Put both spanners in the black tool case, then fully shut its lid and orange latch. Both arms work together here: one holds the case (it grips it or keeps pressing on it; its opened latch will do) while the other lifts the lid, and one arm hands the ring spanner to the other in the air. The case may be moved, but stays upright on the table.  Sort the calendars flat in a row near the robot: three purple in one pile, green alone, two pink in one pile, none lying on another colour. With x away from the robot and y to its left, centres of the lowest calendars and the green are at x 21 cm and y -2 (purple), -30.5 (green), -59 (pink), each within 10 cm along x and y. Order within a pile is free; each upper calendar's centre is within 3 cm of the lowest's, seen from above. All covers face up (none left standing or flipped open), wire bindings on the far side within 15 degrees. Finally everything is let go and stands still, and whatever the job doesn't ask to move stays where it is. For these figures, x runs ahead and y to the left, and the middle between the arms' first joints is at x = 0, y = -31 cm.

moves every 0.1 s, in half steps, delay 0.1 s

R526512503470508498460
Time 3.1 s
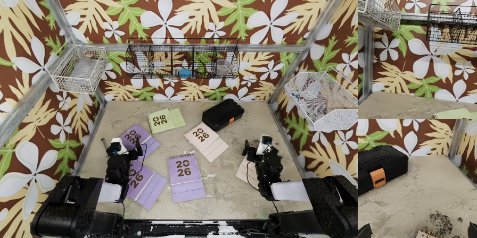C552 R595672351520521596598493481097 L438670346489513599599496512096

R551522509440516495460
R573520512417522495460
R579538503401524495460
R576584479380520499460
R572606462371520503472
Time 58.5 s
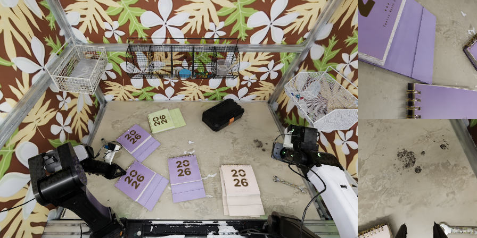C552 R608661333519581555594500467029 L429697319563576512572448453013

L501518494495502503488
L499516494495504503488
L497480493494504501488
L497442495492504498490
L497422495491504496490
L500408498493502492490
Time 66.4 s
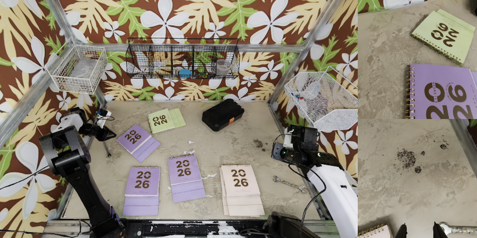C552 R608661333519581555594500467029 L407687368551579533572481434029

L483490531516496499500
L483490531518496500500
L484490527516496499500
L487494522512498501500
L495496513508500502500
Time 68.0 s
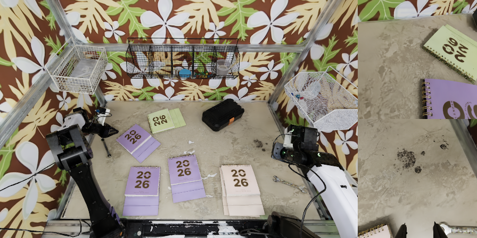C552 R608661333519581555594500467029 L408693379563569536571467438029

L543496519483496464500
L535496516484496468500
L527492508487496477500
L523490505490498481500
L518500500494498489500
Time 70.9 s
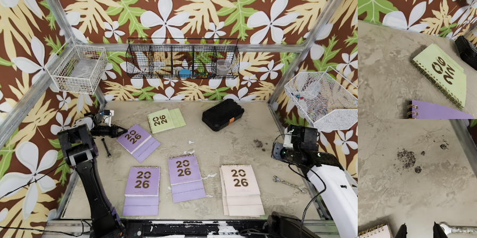C552 R608661333519581555594500467029 L418698381578551536562448441016

L502528482485502511500
L502528482485502511484
L502528482485502511484
L499526484487502514487
L499524484489504514487
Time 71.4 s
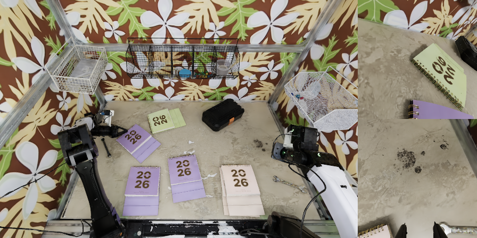C552 R608661333519581555594500467029 L419698381578551536562447442013

L499484485487504512488
L497442485484504509490
L497424487484504507490
L496412489487502501490
L499416494495500495490
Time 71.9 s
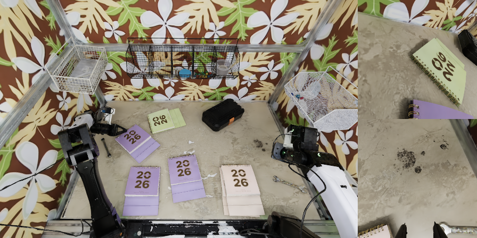C552 R608661333519581555594500467029 L418695380575558530564446445013

L501426494498498491490
L500438498502498492490
L502444502505498495490
L498446508509500496490
L498448510509500496490
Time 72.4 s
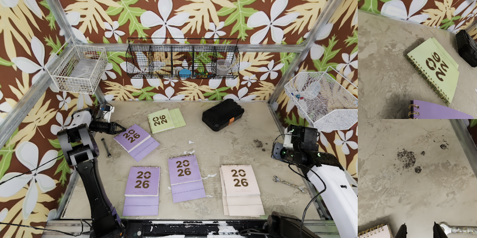C552 R608661333519581555594500467029 L419691378576559527563442448013

L498446510511498496490
L498452508509498496490
L501458506509498496490
L501458506509498496490
L500460508509498496490
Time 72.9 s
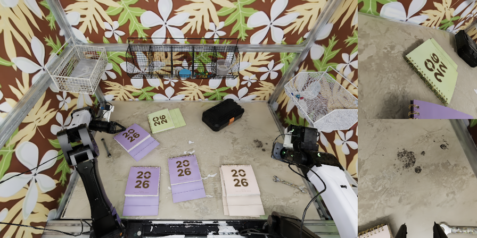C552 R608661333519581555594500467029 L419689378576559527563443448013

L501466506507500495490
L499480504
L500496502
L498506498
L498508498
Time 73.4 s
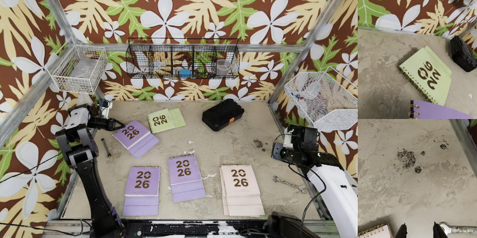C552 R608661333519581555594500467029 L419684379577556529562443445013

L498508500
L498508500
L500508500
L500508500
L500508500
L500508500
L500508500
L500508500
L500508500
L500508500
L500506500
L530496457500520500490
L559486415500540500490
L590486374503558505490
L605480353508568510490
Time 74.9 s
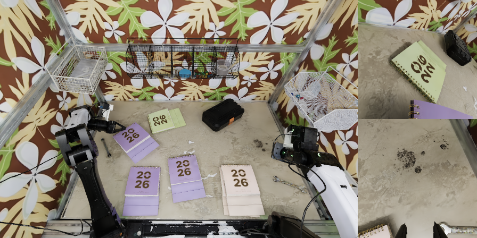C552 R608661333519581555594500467029 L423686372581555520554442439013

L611470346516576514490
L604468348521578515490
L596480347518578512490
L591490342514578511490
L575510361502570509490
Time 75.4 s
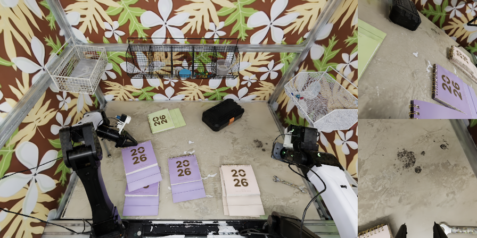C552 R608661333519581555594500467029 L445682347582557488522452415013

L561524378492562507490
L533534415489542506490
L514540435486528507490
L497542454486516507490
L496548462484512507490
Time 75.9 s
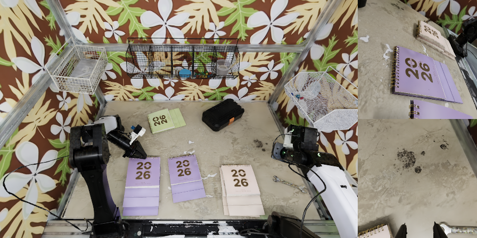C552 R608661333519581555594500467029 L454686337576557470501453412013

L495552464484510507490
L495552464484508507490
L495538464484508507490
L495526468486508507490
L496522472490508508490
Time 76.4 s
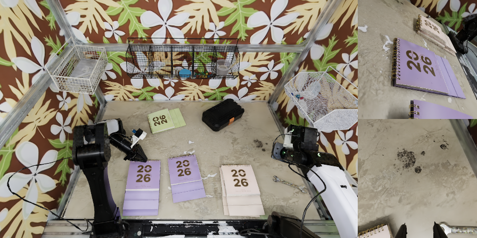C552 R608661333519581555594500467029 L454691336576556468500451413013

L496520472490508508490
L496520472490508508490
L496520472490508508490
L493518476490508508490
L494514482494506507490
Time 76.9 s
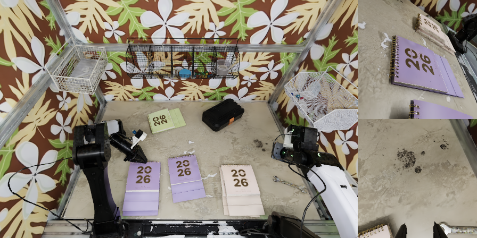C552 R608661333519581555594500467029 L454692334576556466500448414013

L495510487497506505490
L496508491499506504490
L497504497
L498504500
hold
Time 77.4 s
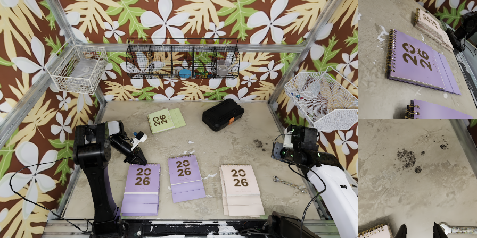C552 R608661333519581555594500467029 L454693332574556463500446416013

hold
hold
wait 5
L497498503502500500514
L497494503502500500510
L499488506502500500507
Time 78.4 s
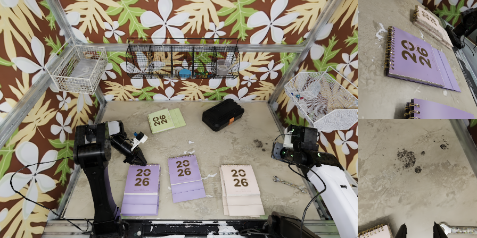C552 R608661333519581555594500467029 L452694332572559462498447415023

L506476509499494496500
L508458512501492494500
L510442512503492495500
L519416516513492497500
L526394520521492496500
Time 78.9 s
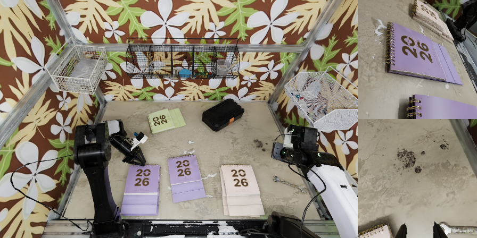C552 R608661333519581555594500467029 L452693333570561463496451413022

L572394534514498511500
L615410545498500526500
L643448549486496536500
L643478541479486539500
L604514529476472536508
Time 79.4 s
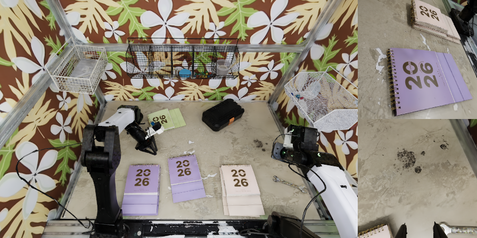C552 R608661333519581555594500467029 L470680343555575465491463407022

L574536526479464530508
L546530522485466521505
L536514524491470512500
L524498522495476505500
L517490514494480499500
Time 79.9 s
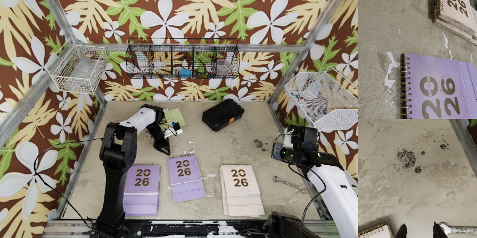C552 R608661333519581555594500467029 L483686346543583464507457410030

L515486507495484497500
L513486505493486494500
L516486503493486494500
L516486503493488492500
L514486501495490493500
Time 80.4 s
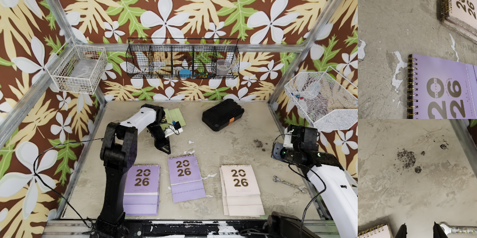C552 R608661333519581555594500467029 L483686347543583465511457411030

L512488501495492493500
L510490500497494493500
L506492499
L504494501
hold
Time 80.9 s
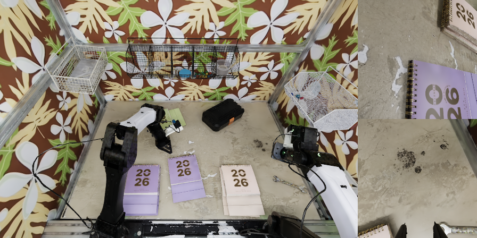C552 R608661333519581555594500467029 L485685347546581465513454412030

hold
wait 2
L524514501498504500500
L551532501
L565540502494504499500
L564548497492504500500
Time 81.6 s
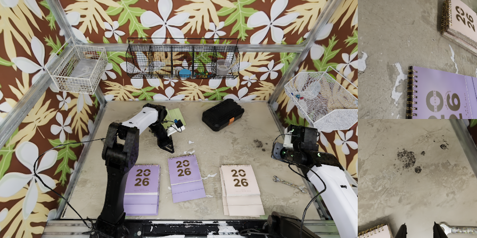C552 R608661333519581555594500467029 L490687347546581464511454412030

L543538501492500500500
L525526505
L511526506
L507534506
L503544503
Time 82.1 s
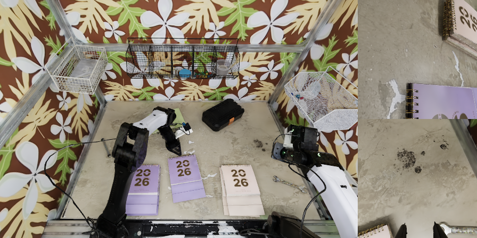C552 R608661333519581555594500467029 L496692348546580462510453413030

L500548498
L497546493
L496542489
L497534483
L499530477
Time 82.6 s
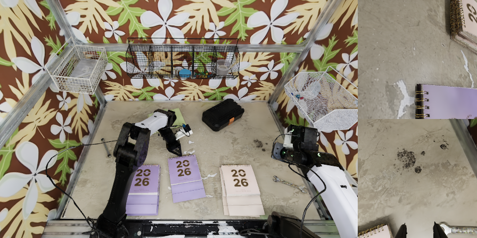C552 R608661333519581555594500467029 L497696348548580463510453412030

L498528471495500503500
L495528466496502507500
L493528464498502510500
L493528464497502512500
L492528470497504512500
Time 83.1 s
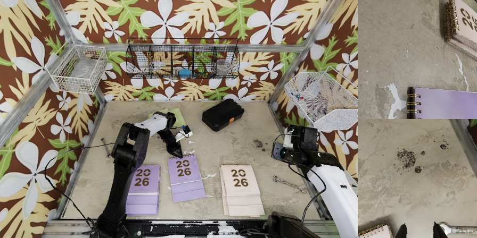C552 R608661333519581555594500467029 L498696345551577463509452413030

L488528479497504514500
L487528485499504514500
L487528485499502514500
L487528485499502514500
L485528484499504514500
L485528484499504514500
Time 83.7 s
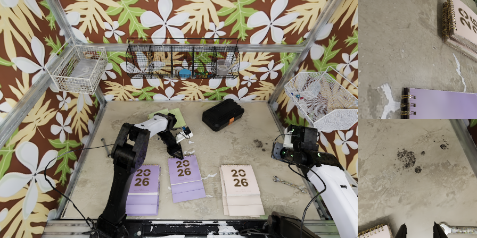C552 R608661333519581555594500467029 L499696344552577463510451413030

L485528484499504514500
L485530484499504514490
L485530484499504514490
L485530484497504514490
L487528485496504511495
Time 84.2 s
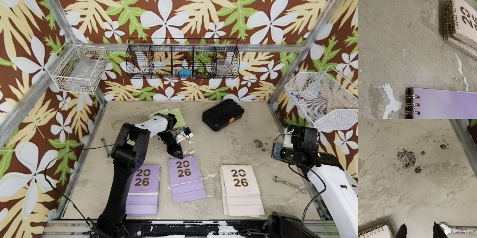C552 R608661333519581555594500467029 L499697344551578463510452413019

L487528483496504511500
L487528483496504511500
L487526485496504511483
L487526483496504511483
L485526484497504512488
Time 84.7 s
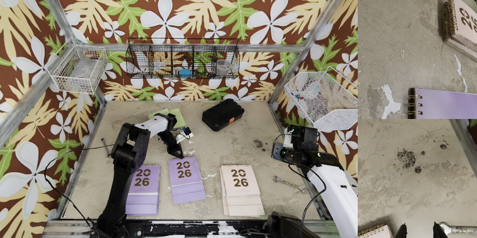C552 R608661333519581555594500467029 L499697344551577463510452413013

L484524486497504512488
L484484488494504511488
L484442488492504510490
L486424489490504510490
L490412492489502504490
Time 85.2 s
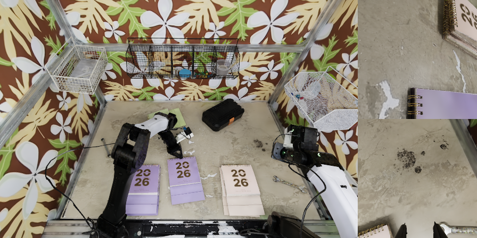C552 R608661333519581555594500467029 L498693344547580461511452413013

L494422489488500499490
L495434487488500497490
L497452485490498498490
L498460489493498496490
L502466492495498495490
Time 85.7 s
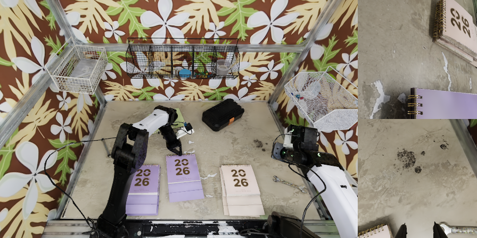C552 R608661333519581555594500467029 L497687343544579458511449415013

L501466496497498495490
L502468498497498493490
L502468498497498493490
L504470499497498493490
L505474497499498494490
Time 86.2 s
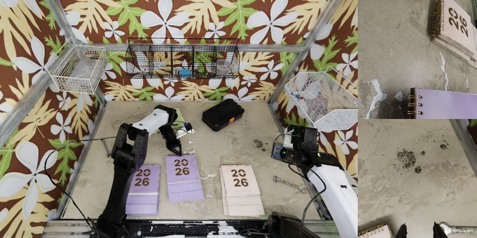C552 R608661333519581555594500467029 L497685343544579457511448416013

L506480499499498494490
L504484499499498494490
L504486501
L502488502
L501492504
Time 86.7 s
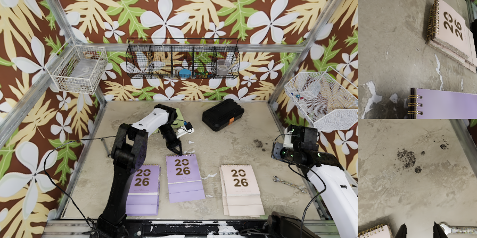C552 R608661333519581555594500467029 L498683342546577456510446416013

L499498504
hold
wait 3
L461482492502504500490
L420462483502508502490
L371464470503512503490
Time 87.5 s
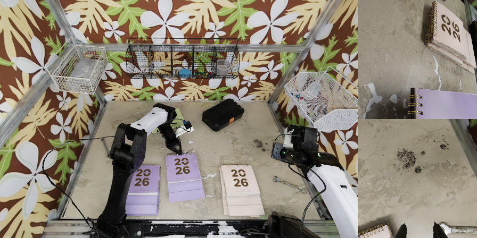C552 R608661333519581555594500467029 L494681343548577457509447415013

L341478458507516506490
L329502447508522510490
L330516445510526510490
L349528451508528510490
L364536457504528509490
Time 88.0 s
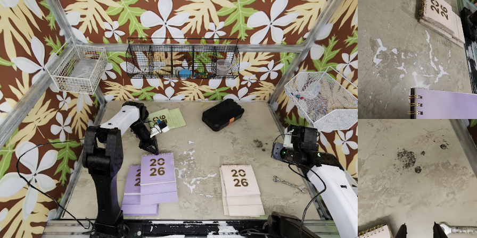C552 R608661333519581555594500467029 L463675338548579462506454411013

L411544465498526510490
L452550467490522510490
L478552471486518509490
L490560471482512508490
L492568472480510508490
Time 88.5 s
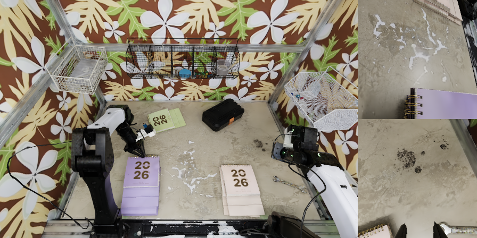C552 R608661333519581555594500467029 L453679337545581462499458409013

L492572472479508510490
L491558476482508508490
L491546476484508509490
L491538476486508509490
L491534476486508509490
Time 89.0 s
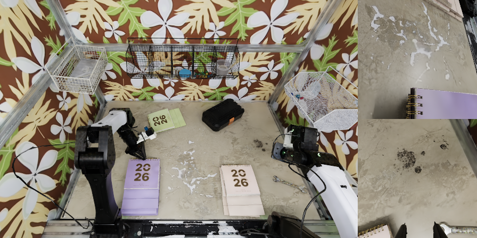C552 R608661333519581555594500467029 L453683337545580460499456410013

L491534474484506509490
L491534474484506509490
L493530476486506509490
L493518484491504506490
L495506493497502503490
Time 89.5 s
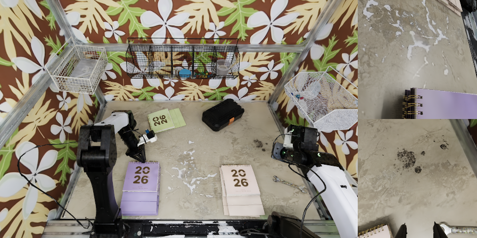C552 R608661333519581555594500467029 L453687334541579454498450413013

L497500497
hold
hold
hold
hold
L500496500500500502514
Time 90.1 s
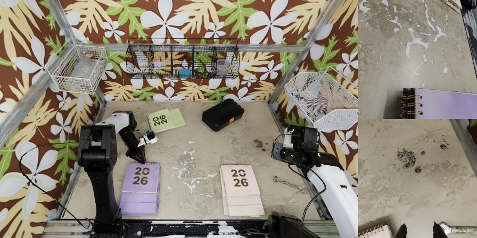C552 R608661333519581555594500467029 L453688334541578453498450413012

L500494500500500502510
L500488502500500500508
L500484508
L501466515508500500500
L502448521516500499500
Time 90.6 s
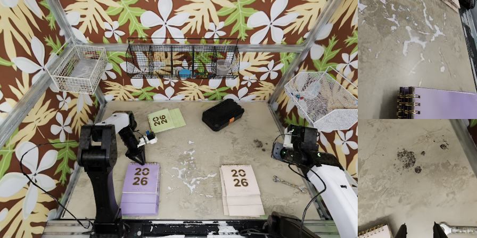C552 R608661333519581555594500467029 L452687333540578452498448415022

L501432533526490503500
L501422545537482508500
L499442573535454520500
L497470600528430531500
L495494620522408529500
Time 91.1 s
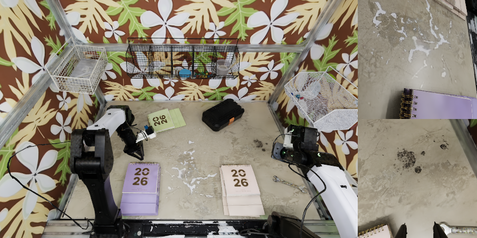C552 R608661333519581555594500467029 L452677337539586466515458411022

L494502632521398525500
L495498638524392522508
L496490644526388520508
L495484648528386510500
L496478651531386500500
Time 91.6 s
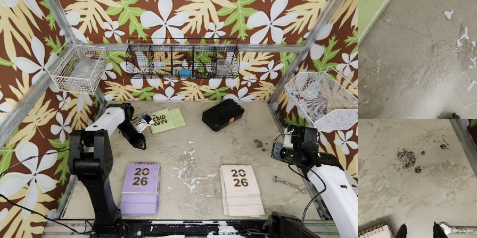C552 R608661333519581555594500467029 L451680350535593492571468438030

L496478651534384493500
L495480648535384489500
L495490640535388481500
L495492636538392473500
L497492626539404472500
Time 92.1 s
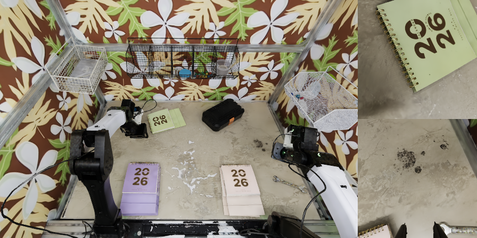C552 R608661333519581555594500467029 L452685365531593520595469495030

L497486620540416474500
L499474608539436480500
L500470594536454483500
L500468576531472488500
L500470559526484493500
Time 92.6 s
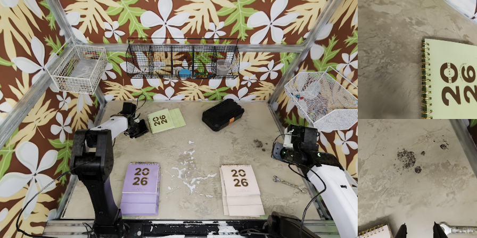C552 R608661333519581555594500467029 L453688374528587540587459527030

L502474549523490497500
L501476543521494498500
L501478541520496500500
L502478539520498500500
L503480535518500500500
